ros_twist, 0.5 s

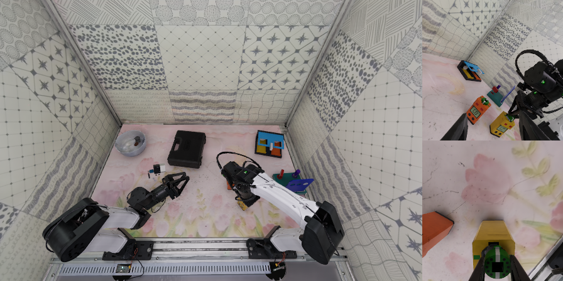R 183 -208 117, 13 -23 -96, -84 -55 1, 29. L 240 67 201, 54 -82 16, -71 -34 62, 58. Camera -106 -40 878, 63 -1 -78, -1 -100 1

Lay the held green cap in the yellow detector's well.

right_twist: {linear: {x: 0.000, y: 0.000, z: 0.000}, angular: {x: 0.00, y: 0.00, z: 0.00}}
right_gripper: {position: 0.018}
left_twist: {linear: {x: 0.000, y: 0.000, z: 0.000}, angular: {x: 0.00, y: 0.00, z: 0.00}}
left_gripper: {position: 0.059}
